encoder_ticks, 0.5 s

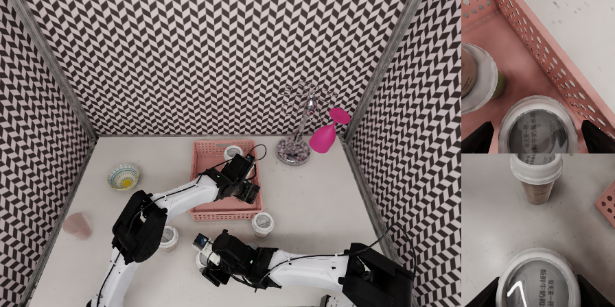R joints 64 84 38 1 1 0, 169 30 63, 31 61 -73, 89 -45 0, 73. L joints -45 129 103 -29 -8 -10, 424 -82 72, 51 -32 -80, -53 -85 0, 89. Camera -104 -26 884, 64 -1 -76, -1 -100 1
2773,3009,2477,2055,2056,2048,73,1536,3511,3221,1723,1961,1939,89

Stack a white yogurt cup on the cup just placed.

2769,2943,2530,1931,2061,2053,68,1540,3454,3249,1659,1961,1941,90
